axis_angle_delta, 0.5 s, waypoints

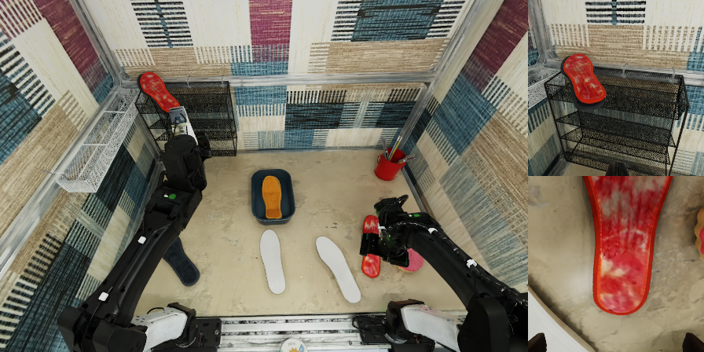R 190 -291 89, 6 -3 -100, -32 -95 1, 85. L 408 265 442, 96 26 -3, 26 -97 -1, 0. Camera -94 58 866, 63 1 -78, -2 -100 -2

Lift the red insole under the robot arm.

right position: 1.2 -1.2 -5.9; rotation: 0.91 -0.29 -0.31 3.6; gripper: 8.6
left position: -3.3 -1.7 -11.4; rotation: -0.63 0.77 0.07 18.6; gripper: 2.3
